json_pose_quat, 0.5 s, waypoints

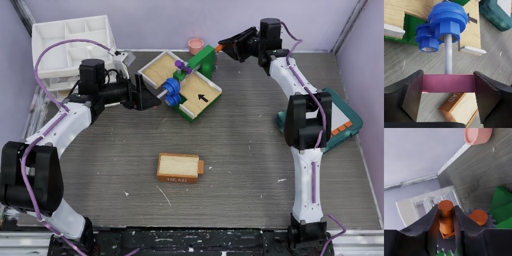R 626 -116 171, 72 55 -42, -30 -30 -90, 18. L 394 118 188, 47 -79 -39, -57 -61 55, 64. Camera -153 4 980, 49 -1 -87, -1 -100 0
{"right": {"position": [0.626, -0.116, 0.171], "rotation": [0.474, -0.768, 0.350, -0.251], "gripper": 0.018}, "left": {"position": [0.394, 0.118, 0.188], "rotation": [0.412, 0.817, -0.163, 0.368], "gripper": 0.064}}

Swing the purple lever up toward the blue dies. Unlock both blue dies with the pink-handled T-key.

{"right": {"position": [0.626, -0.113, 0.170], "rotation": [0.474, -0.768, 0.350, -0.250], "gripper": 0.005}, "left": {"position": [0.397, 0.118, 0.183], "rotation": [0.559, 0.789, -0.025, 0.253], "gripper": 0.051}}
